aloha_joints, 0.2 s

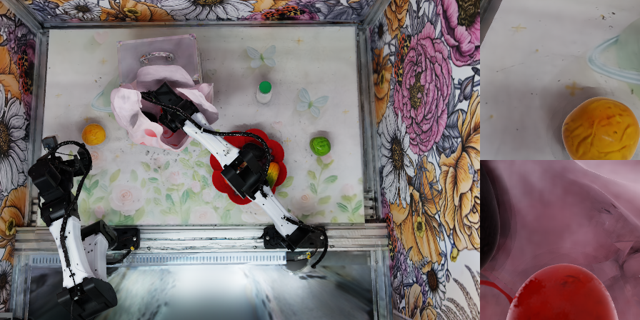R joints 43 141 126 -53 -2 -10, 407 95 64, 25 30 -92, 80 -60 2, 42. L joints 25 47 29 -19 11 9, 271 394 165, 80 15 -59, 18 -98 0, 94. Camera 36 -125 1410, 16 0 -99, -1 -100 0
[0.429, 0.815, 0.513, -0.332, 0.199, 0.151, 0.99, 0.755, 2.468, 2.199, -0.917, -0.042, -0.171, 0.45]

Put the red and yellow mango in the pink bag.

[0.429, 0.815, 0.513, -0.332, 0.199, 0.151, 1.00, 0.753, 2.480, 2.155, -0.831, -0.079, -0.176, 0.00]
